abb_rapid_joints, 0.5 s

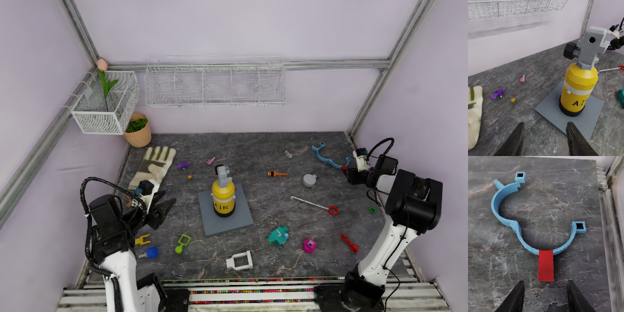R joints -27 120 67 7 -28 -24, 480 -466 38, 75 12 -65, 14 -99 -2, 45. L joints 28 43 31 -23 59 31, 254 268 230, 75 -59 -30, -61 -79 0, 41. Camera -110 67 878, 63 -2 -77, -2 -100 0
T_ROB_R: MoveAbsJ [-27.1,119.8,66.9,7.2,-27.6,-23.8], vmax, fine, tool0;
T_ROB_R: g_MoveTo 45.5;
T_ROB_L: MoveAbsJ [27.5,43.3,31.4,-22.9,58.9,30.6], vmax, fine, tool0;
T_ROB_L: g_MoveTo 41.1;

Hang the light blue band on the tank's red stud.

T_ROB_R: MoveAbsJ [-25.8,123.6,69.3,9.4,-26.7,-23.0], vmax, fine, tool0;
T_ROB_R: g_MoveTo 46.1;
T_ROB_L: g_MoveTo 40.1;
